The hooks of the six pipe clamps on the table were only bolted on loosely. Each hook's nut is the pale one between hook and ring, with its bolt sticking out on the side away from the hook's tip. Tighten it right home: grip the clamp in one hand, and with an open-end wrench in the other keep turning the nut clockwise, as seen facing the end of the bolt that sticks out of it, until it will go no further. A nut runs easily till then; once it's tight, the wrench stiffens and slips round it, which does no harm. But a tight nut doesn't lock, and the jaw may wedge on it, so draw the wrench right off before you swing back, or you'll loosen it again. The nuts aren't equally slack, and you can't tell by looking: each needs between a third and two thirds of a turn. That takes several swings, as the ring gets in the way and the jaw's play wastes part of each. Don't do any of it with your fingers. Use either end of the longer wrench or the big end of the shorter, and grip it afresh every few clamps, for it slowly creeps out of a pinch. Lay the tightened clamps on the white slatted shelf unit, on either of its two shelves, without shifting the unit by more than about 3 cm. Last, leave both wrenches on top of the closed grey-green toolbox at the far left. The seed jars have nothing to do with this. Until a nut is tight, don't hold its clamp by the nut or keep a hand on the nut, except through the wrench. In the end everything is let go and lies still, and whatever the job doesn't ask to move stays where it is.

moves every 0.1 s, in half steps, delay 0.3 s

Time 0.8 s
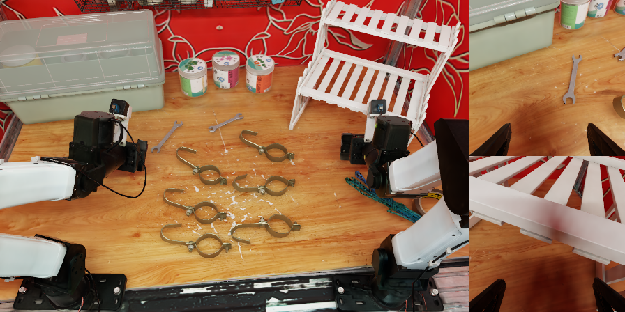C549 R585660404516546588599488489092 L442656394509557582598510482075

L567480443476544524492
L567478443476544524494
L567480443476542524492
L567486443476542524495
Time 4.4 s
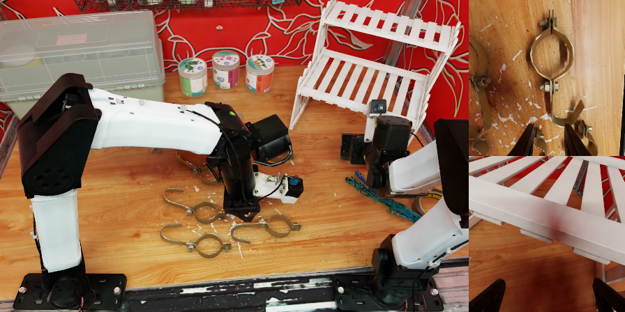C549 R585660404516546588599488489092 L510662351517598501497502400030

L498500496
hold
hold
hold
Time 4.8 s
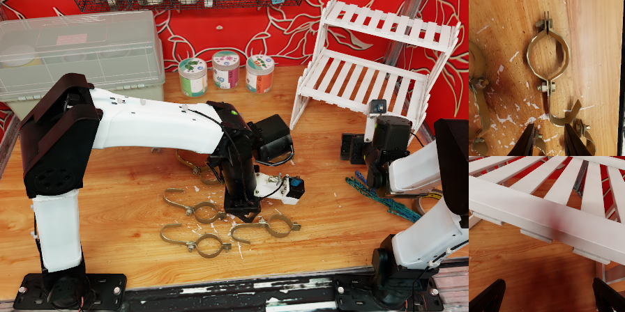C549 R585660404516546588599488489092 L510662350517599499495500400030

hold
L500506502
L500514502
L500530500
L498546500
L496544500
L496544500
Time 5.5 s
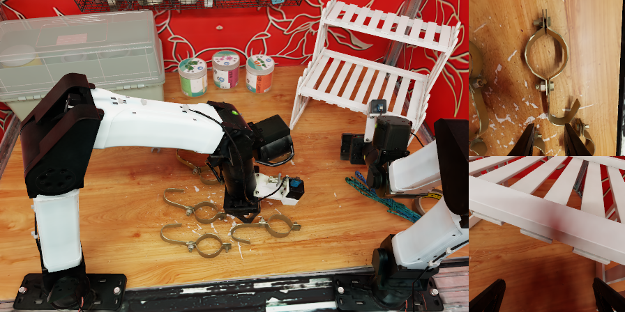C549 R585660404516546588599488489092 L510662350516599499495500400030

L500536502
L500536502
L498530500
L496528500
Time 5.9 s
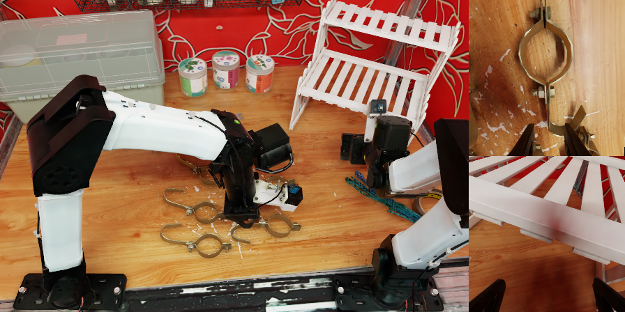C549 R585660404516546588599488489092 L510668350515599498495499400030

L496526500
L494528500
L494528500
L494526500
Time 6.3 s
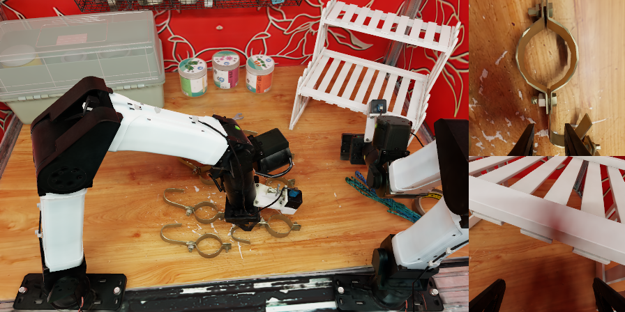C549 R585660404516546588599488489092 L510671350516599499495500400030

L494524500
L494520500
L492518499
L492514497
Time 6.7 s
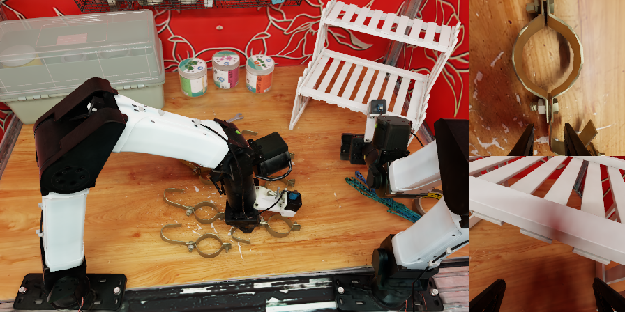C549 R585660404516546588599488489092 L511673350516599499495500400030

L492514497
L492514497
L490514497
L492510497
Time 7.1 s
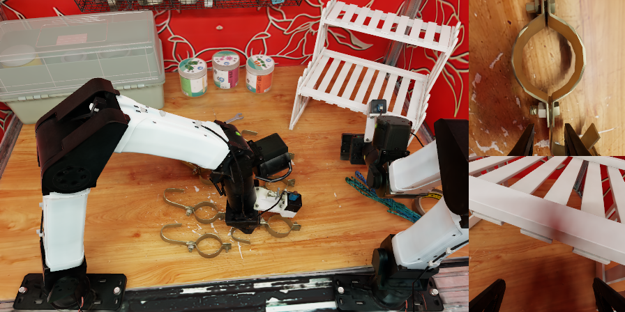C549 R585660404516546588599488489092 L511674350516599499495500400030

L496506500
hold
hold
hold
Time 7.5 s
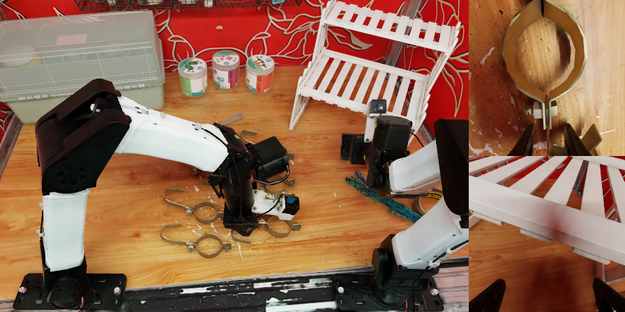C549 R585660404516546588599488489092 L510675349516599498495499400030

hold
L498500500500498500470
L498500500500498500470
L500498500500500500488
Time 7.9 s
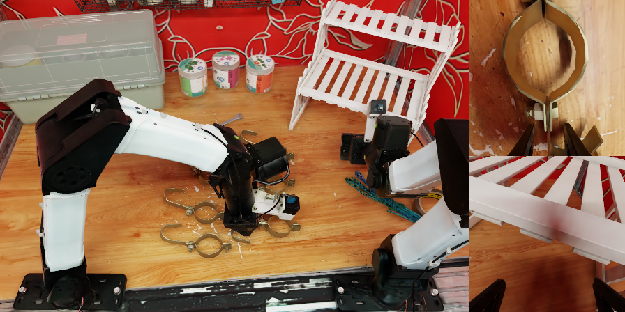C549 R585660404516546588599488489092 L510675349516599499495500400030

hold
hold
hold
R494496498498498504500 L498492502
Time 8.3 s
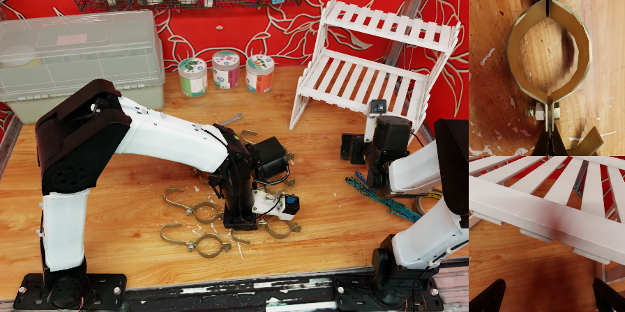C549 R585660404515546588599488489092 L510676349516599499495499400002

R488490495495498508500 L500484502
R471476488491494515500 L498466504504502498498
R457458484490492525500 L498448506506502497498
R438446479485488535500 L493426513515506489498
R426450470474488542500 L490404521522508482498
R419462459466486547495 L491392531532512473498
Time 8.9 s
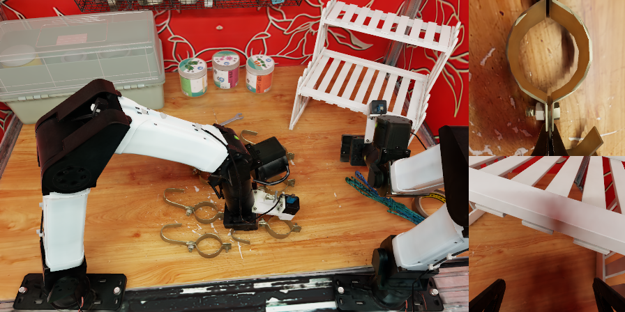C549 R583659403514549586599490490092 L510675349516599498495499400002

R418468451460484549495 L487396537539516467498
R418474445458484551500 L482406545543516465498
R416470443458484551500 L486410551545516464498
R414464445460484551500 L496408554547516460498
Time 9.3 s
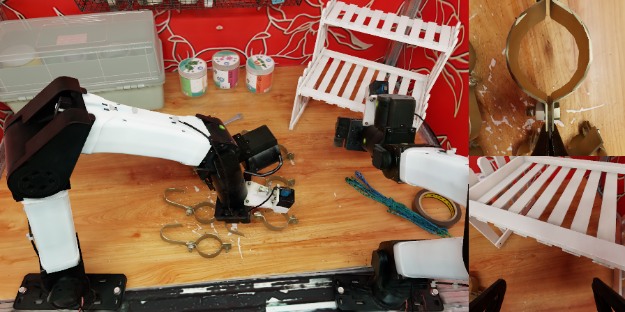C549 R573647401499554584600508496089 L506665350521598505490508401002

R414458445462484551500 L501408556550518458498
R416458445464484551495 L503412556550518456498
R416458443466484551495 L503416556550518456498
R418462443466484551500 L505418557552518454498
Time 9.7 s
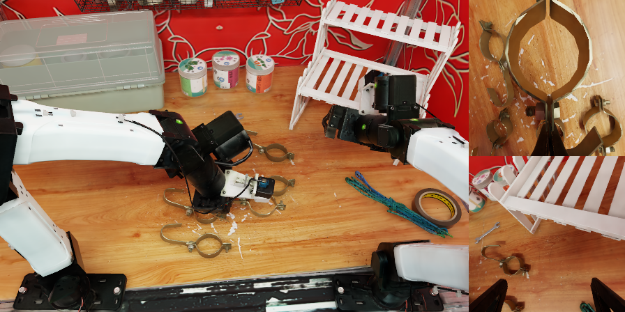C549 R562641395479565573595530501088 L499656354533592519484526405002

R420462445468484552500 L508416555552520452498
R422464447470484552500 L512412553554522450498
R422464449470484552500 L514406553554524448498
R422462449470484552500 L516400551557524446498
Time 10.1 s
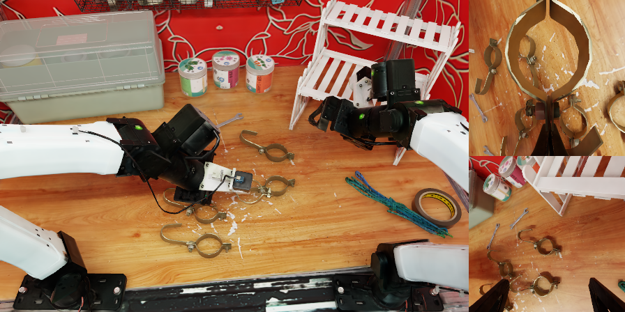C549 R552636390461568562587549501083 L495652359545584531482542411002

R424456454472482552500 L516396549559526447498
R424456454472482554495 L514390547561526447498
R423454456472482554495 L512386545561528445498
R421456455472482554500 L511382543563528445498
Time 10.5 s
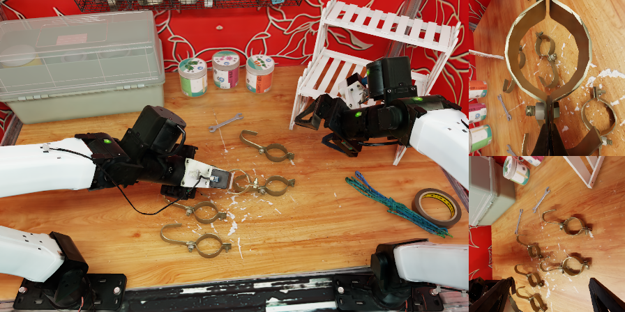C549 R541633383440564547572570496083 L489649365560568542483562423002

R423458456472482554500 L509380539565530445498
R426464454470482554500 L509376533567530447498
R427462456470482554500 L506374531569532447498
R429456458474482554500 L504382526564530453498
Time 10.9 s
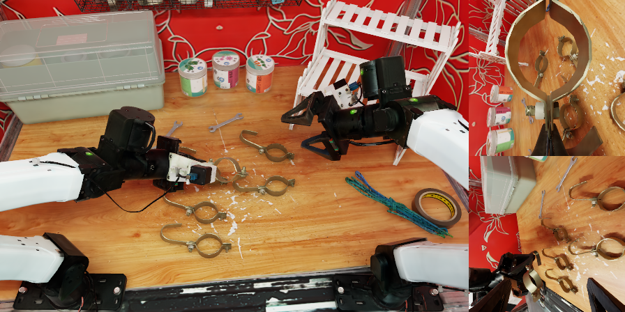C549 R530628377423553534553584490079 L486645372573549547489577437002

R429450458476482554500 L502388520560528457498
R431450464480484549495 L505394508553524464498
R436450473484488543495 L508404501546520472498
R447452482491490535500 L506416497538514477498
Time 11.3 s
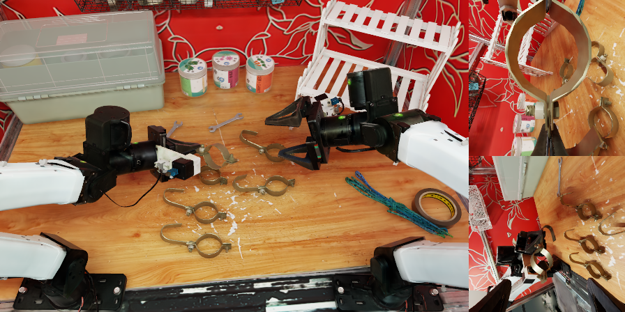C549 R520627370410538521534591478079 L484639378584526548499588453002

R457464490494494526500 L504432496530510482498
R464472495499496518500 L502444498523506486498
R470478498501498514500 L500452500519504490498
R476486500501500510500 L500456500515502489498
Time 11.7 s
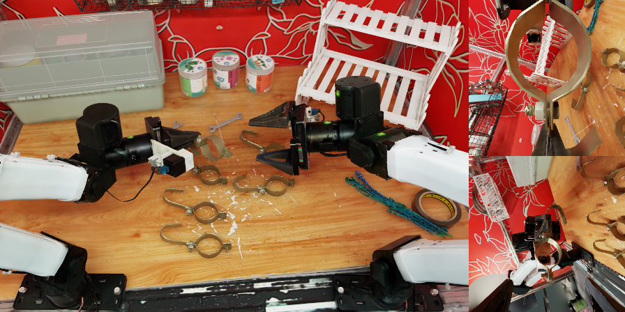C549 R511624366404524514519593470075 L484633379589513544505593464002

R480490502501500508500 L500460502515502491498
R480494502502502506500 L500462502513502491498
R480496504 L500470502511500493498
R482496503 L500476502506500495498
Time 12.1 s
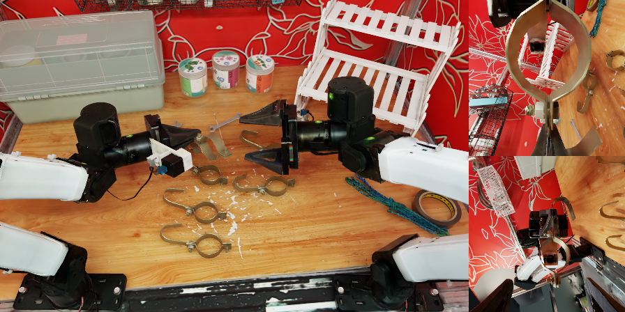C549 R506621365402517510513594468075 L484630379590508543506595468002

R490496505 L500484502
R494494503 L500490502
R498494504 L500492502
R498496502 L500494502
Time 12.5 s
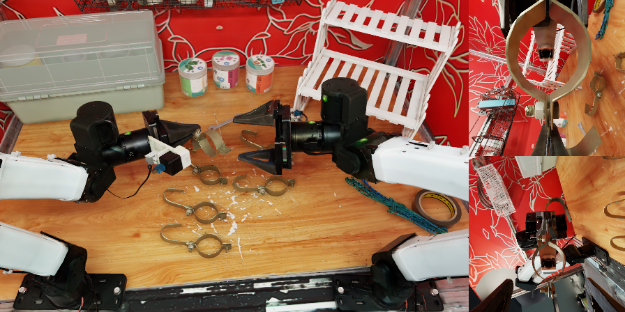C549 R503621365402516510512594467075 L484627379591504542509596472002

R496496502 L500494502
R498496502 L500496502
L500496504
hold
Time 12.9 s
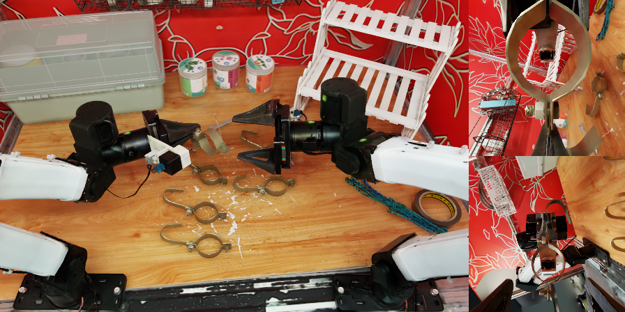C549 R503621365402516510512594468075 L484627379591503542510596473002

hold
hold
L500504502
L500504500
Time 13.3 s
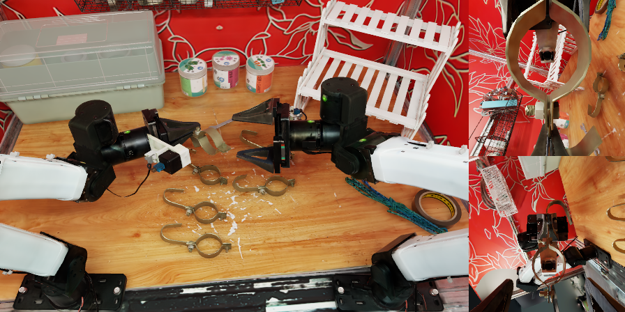C549 R503620366402515511511594469075 L484626379591502542510596473002

L500504500
L500504500
L500504500
R494500498 L500504500
R488500495502498498500
R473498492504498496500
R464496493506500495500
R470492500506502495500
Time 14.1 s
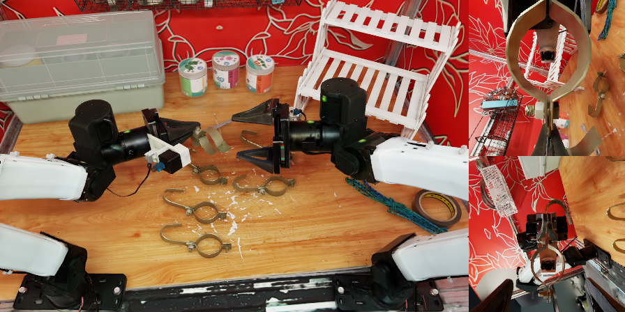C549 R503620365402515511511594469075 L484626379591502542510596473002

R473484508508504497500
R475482512510504499500
R473486510508504499500
R479486510508502499500
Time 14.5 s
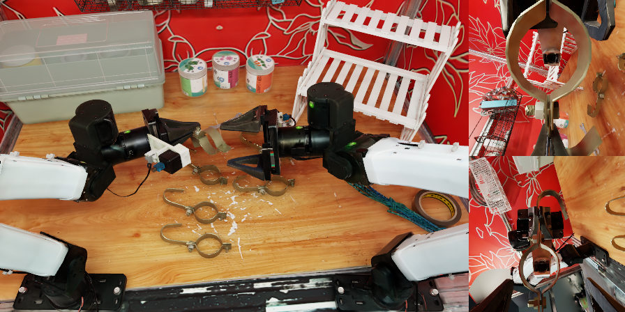C549 R498623362402518508514594469075 L484626379591503542510596473002

R481480512510504501500
R481476512510502503500
R479478510508502503500
R481478510508502503500
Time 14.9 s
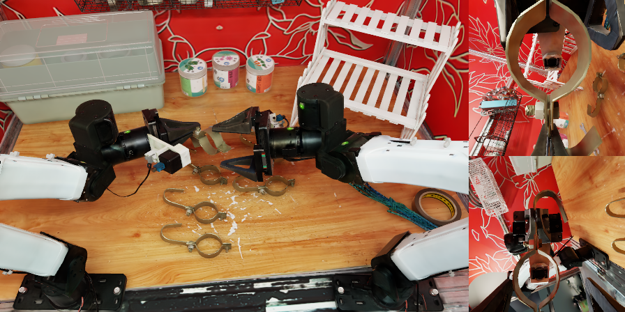C549 R494624362402520509516594469075 L484626379591503542510596473002

R483476513510502505500
R485476511508502505500
R487474511508502505500
R491474509508500505500
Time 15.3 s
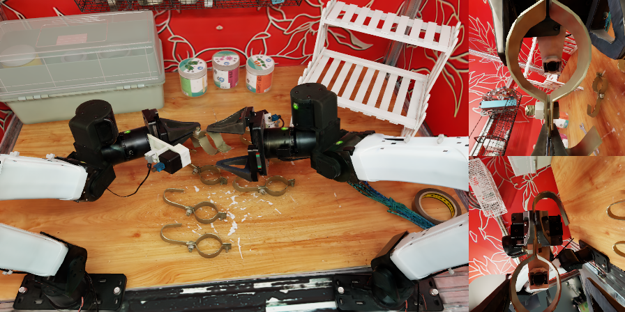C549 R492624362403521510517594469075 L484626379591503542510596473002

R493474509508500505500
R495474510508500505500
R495474510508500505500
R495478508506500504500
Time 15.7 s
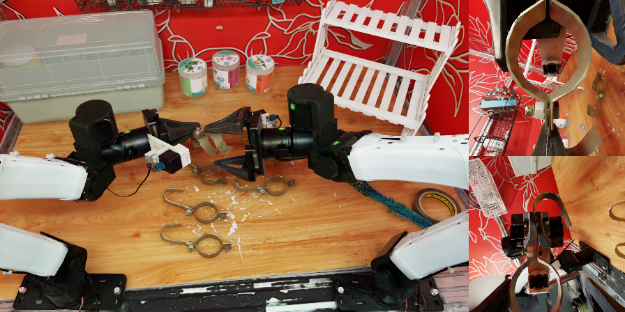C549 R491624363403521510517594470075 L484626379591503542510596473002

R498486506
R500496502
hold
hold
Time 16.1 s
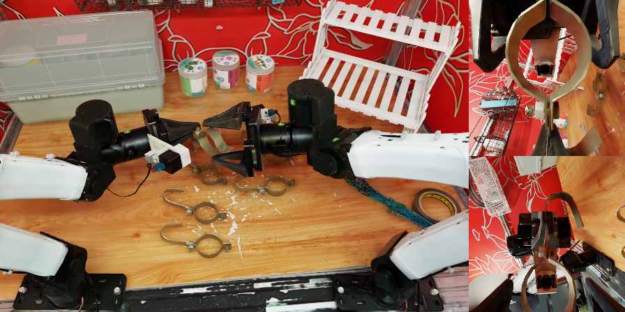C549 R490621364402519511515595472075 L484626379591503542510596473002

hold
R500500500500500500460
R500500500500500500460
R500500500500500500460
R500498500502500500460
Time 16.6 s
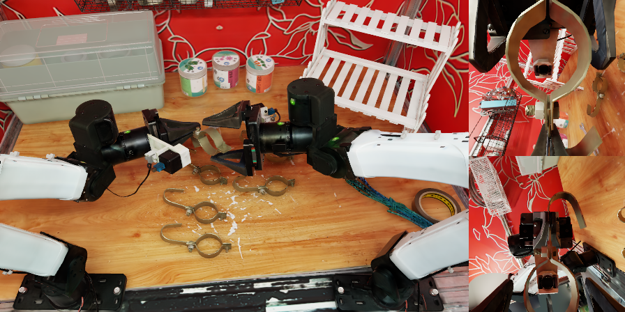C549 R490621364402519511515595472065 L484626379591503542510596473002

R500498500502500500460
R500498500500500500460
hold
hold
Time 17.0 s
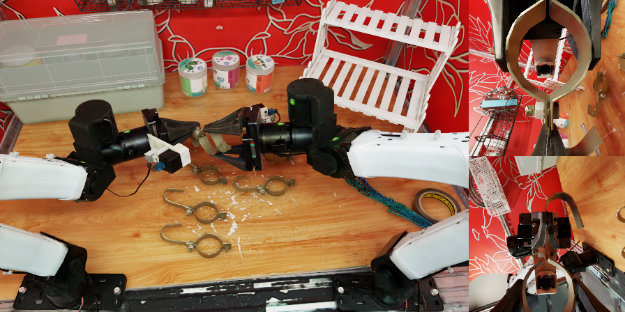C549 R490622364402519511516595472051 L484626379590502542510596473002

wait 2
L500502500500500502526
L500502500500500502526
L500502500500500502518
R500494502 L500506502
R500492502 L500508502
R500492502 L500508502
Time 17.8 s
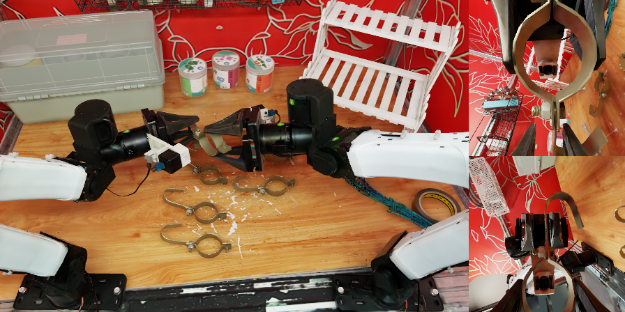C549 R490622364403520510516594471051 L484625379591502542510596474027

R498492502 L494506498
R498492500 L488506495
R498492502 L473504490
R500494502 L459506483496500500500
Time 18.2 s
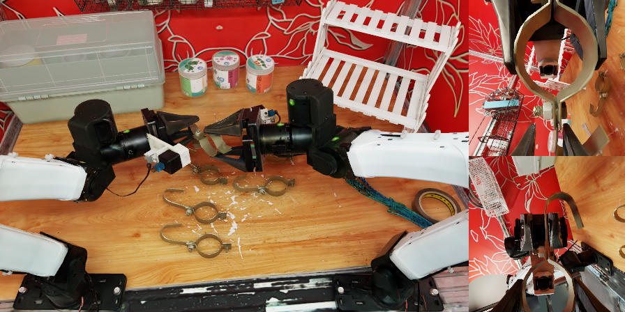C549 R490622364403520510517594471051 L484625379591502542510596475027

R504494502504498500490 L453514480490496501500
R508498501506496497490 L458526478482494503500
R518500503509492489490 L469536491470488504500
R528502502512486481490 L477546506459480505500
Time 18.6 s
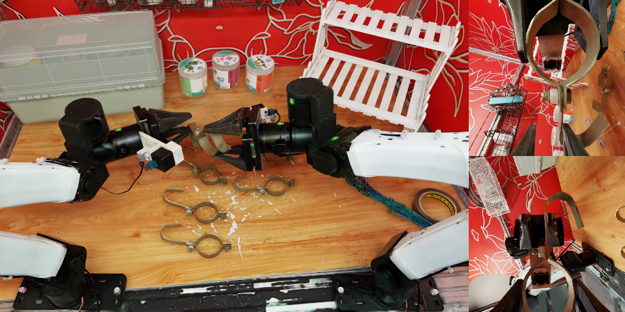C549 R490622364403520510516595472051 L480623379589501545511597476027

R540504499514480473490 L482556521449472506500
R549510492515474467490 L483554531445466506500
R555516484515468461490 L485544537447462506506
R558522479515464459490 L483540539450460504506
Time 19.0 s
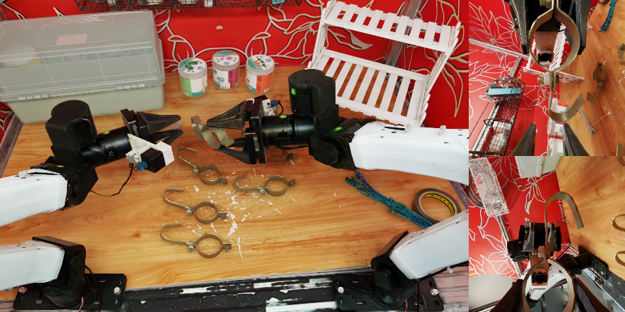C549 R492620367403524511521595478051 L475625378586506550511594469027

R560530473514462455490 L481540539450458504505
R561542471510462453490 L479540538447456506500
R563548467506462450490 L479542540447456506500
R565544465506462452490 L477544538447456506500
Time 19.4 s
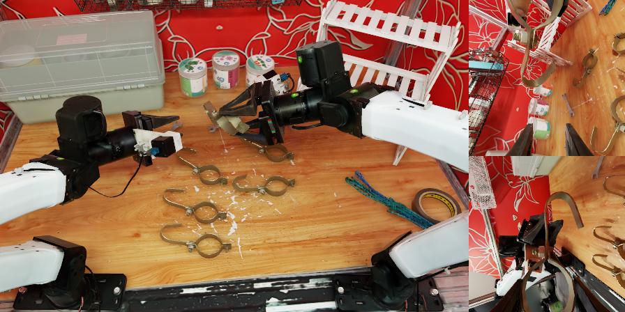C549 R498617371407535508535593493051 L474629382578519560514587453033

R567540465506462452490 L475548536447456506500
R571536468508464450490 L477548534447456506500
R573534470508466450490 L477544532449458506506
R573534468506468450490 L477542530452458504506
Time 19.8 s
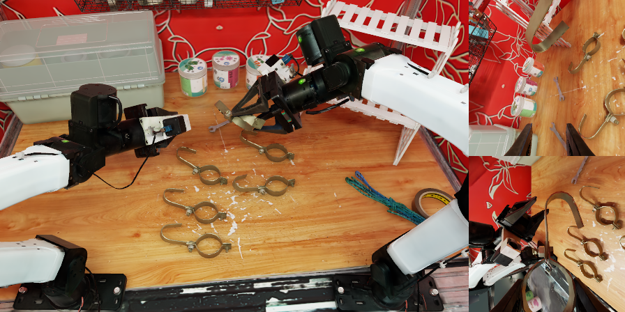C549 R506618374417556501555582513051 L472633389563538568524574437034

R575532468504470450490 L476542528454458504500
R575532470504470452490 L478544526454458504500
R575528472504470452490 L478544526454460504500
R575528472504472452490 L476544526454460504500
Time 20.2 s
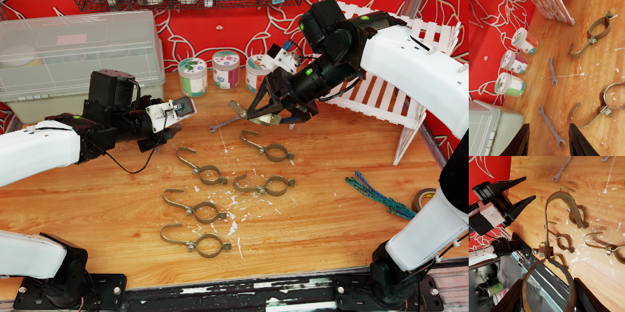C549 R514618375431572499568566532051 L469637395548555568535559427039

R569526471500474456490 L474546526453460506500
R565524471497478460490 L472548524453460506500
R555522470493484467490 L472550522453460506500
R545522468490488475490 L468552521451458506500
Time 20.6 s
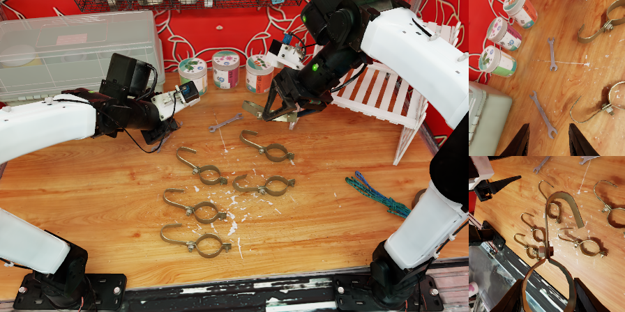C549 R522619377447585501574546549051 L468642400535570563547545424039

R533520467486494481490 L466550521451456506500
R525518466483496487490 L464550519451456506500
R519516465481500490490 L465550515449456508500
R517514465481500492490 L465552511449456508500
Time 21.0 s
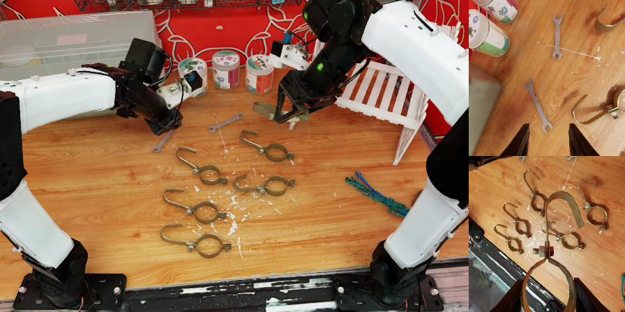C549 R528620378458591503575533558051 L466647406523583552559531425039

R515514467481502492490 L465552509447458508500
R515514467480502494490 L463554505447458508500
R513512469480502494490 L470542494459468507500
R510512475484502495490 L473540488461470507500
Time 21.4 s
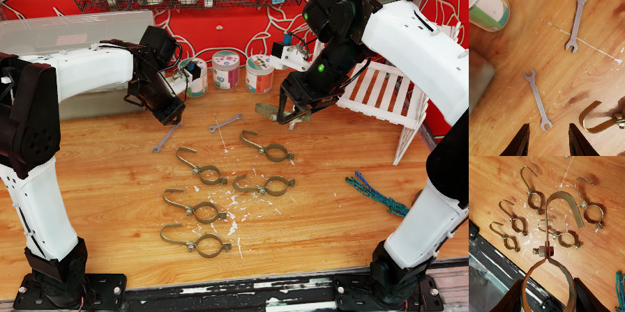C549 R529620377460592503575531559051 L463652413512592537572517433039

R506508480488500497490 L475536484461474507500
R503504488492500499490 L476534496463474507500
R501502492 L477534490469480506500
R498502496 L477534482471482506500
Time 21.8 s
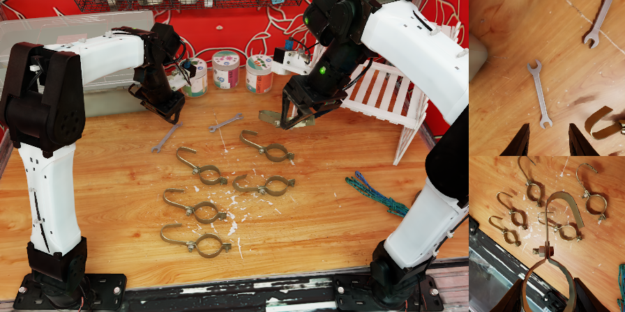C549 R530621375462593499576532557051 L461656416506597524581509442039

R496502498 L479528482473484506500
L483528491474484504500
L483530493474482504500
L483530489474484504500
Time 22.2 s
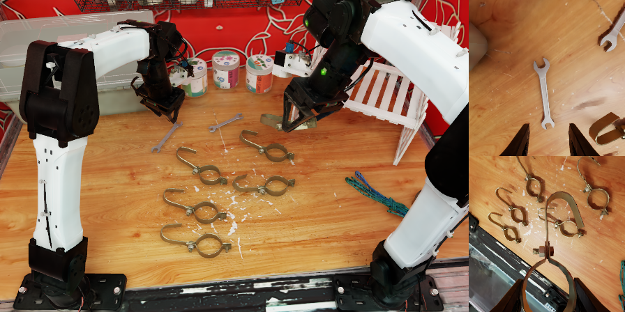C549 R531622374463593496576532556051 L459658418503599515586505449039

L483530483474486504500
L488526479478490502500
L488522477482492503500
L490520477484494503500
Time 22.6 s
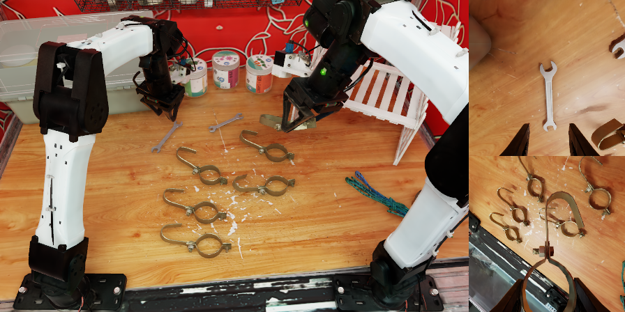C549 R531622373463593495576533556051 L458660421500600508589503455039

L492518481486494501500
L491518483488494501500
L491520485488496501500
L493518487488496501500
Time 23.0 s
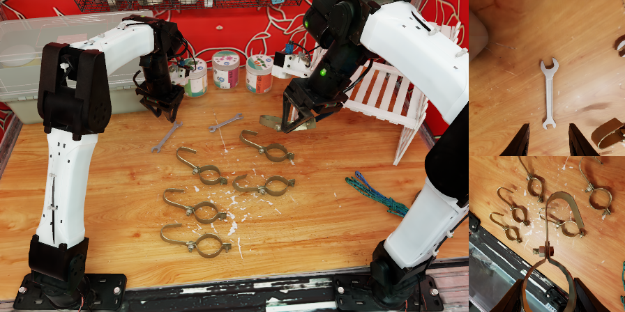C549 R531622373463593495576534556051 L457660420500600505590502456039

L495514490492498501500
L498504494
L500496496
hold
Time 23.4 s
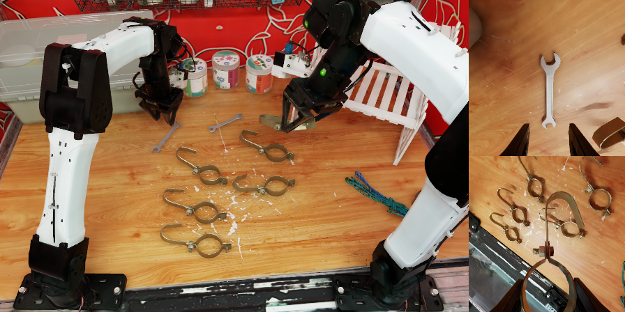C549 R531622374463593495576534556051 L456663419499600500591501458039

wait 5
L500506500
L500514498
L502530500502502500495
L504536504504502498495
L505534510506502498500
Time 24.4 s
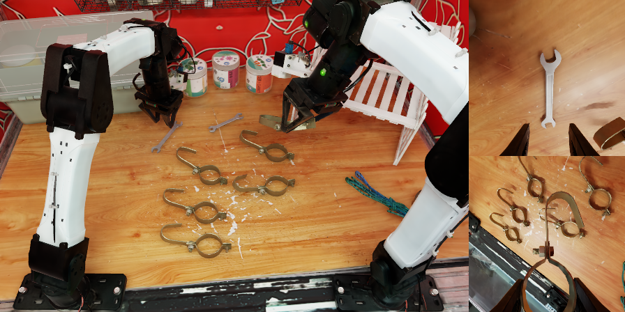C549 R531622374463593495576534556051 L456663418499600499591500458039

L505524512508502497500
L505520514508502497500
L505518512506502498500
L505516512506502498500
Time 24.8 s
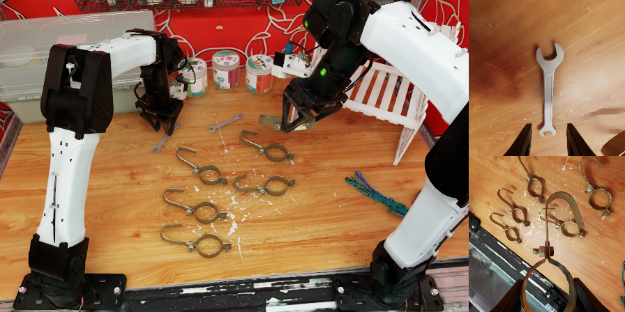C549 R531622374463593495576534556051 L456669416498600496591500458035

L505518512506502498500
L503520508
L503520508
L503518508
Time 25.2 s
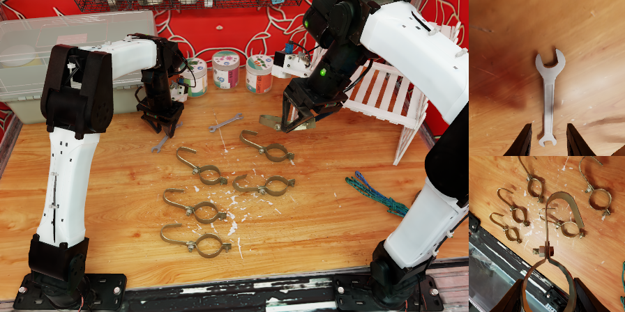C549 R531622374463593495576534556051 L456671417499600498591500458035

L503516508
L503514506
L503512506
L502510504
